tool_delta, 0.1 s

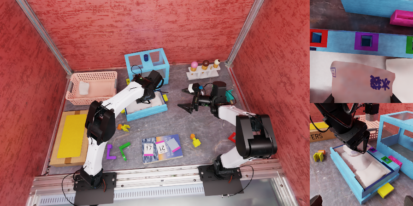R 127 721 475, -93 22 30, 31 -1 95, 88. L -84 785 526, -17 90 41, 93 1 37, 51. Camera 887, -2 85 53, 100 2 0

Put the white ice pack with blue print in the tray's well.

R500500500500500500501 L499499512498502498495
